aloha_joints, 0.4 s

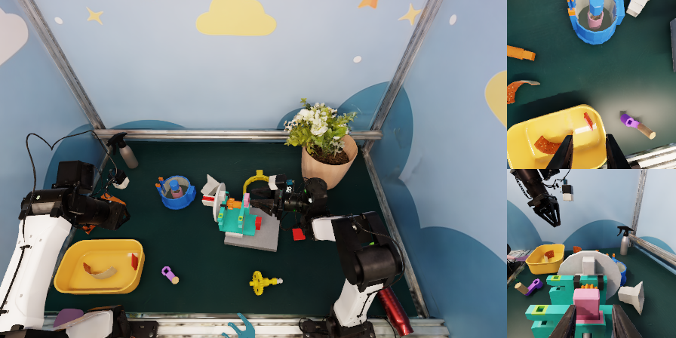R joints 13 101 41 60 -68 -1, 343 -71 197, 17 99 0, 99 -17 1, 36. L joints 6 68 74 -72 10 18, 259 306 229, 41 -11 -91, -25 -97 1, 32. Camera -117 -63 898, 63 0 -77, 0 -100 0
[0.101, 1.190, 1.289, -1.255, 0.167, 0.316, 0.33, 0.227, 1.769, 0.718, 1.050, -1.185, -0.014, 0.37]

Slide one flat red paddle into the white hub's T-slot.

[0.101, 1.190, 1.289, -1.255, 0.167, 0.316, 0.33, 0.165, 1.735, 0.687, 1.055, -1.276, -0.018, 0.36]
